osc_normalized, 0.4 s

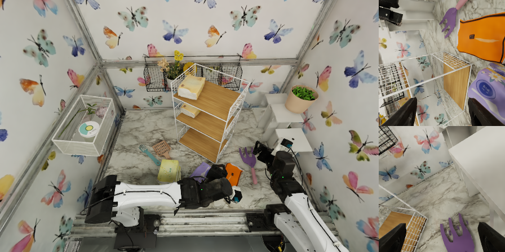R 296 -318 196, 94 -11 -32, -25 -88 -41, 89. L 162 -67 214, 71 -47 -52, -41 32 -85, 60. Camera -118 60 878, 63 0 -77, -1 -100 -1

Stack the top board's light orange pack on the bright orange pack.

[0.000, 0.000, 0.000, 0.000, 0.000, 0.000, -1.00, 0.322, 0.316, 0.486, -0.072, -0.067, 0.056, 0.13]
